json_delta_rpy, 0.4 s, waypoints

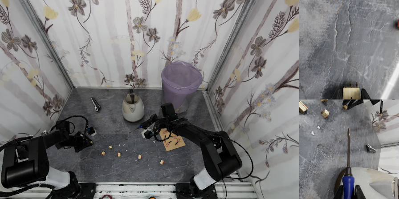R 303 -33 151, 15 86 -49, 51 36 78, 14. L 252 296 27, 29 -46 -84, -86 -51 -2, 21. Camera -114 -52 864, 65 -2 -76, 0 -100 2

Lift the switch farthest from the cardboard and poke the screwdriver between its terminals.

{"right": {"position": {"x": 0.3, "y": -0.2, "z": -0.2}, "rotation": {"roll": -0.1, "pitch": -0.1, "yaw": -0.2}, "grip": 0.00}, "left": {"position": {"x": -12.8, "y": -8.2, "z": -5.2}, "rotation": {"roll": -2.6, "pitch": 1.2, "yaw": -1.0}, "grip": 0.00}}
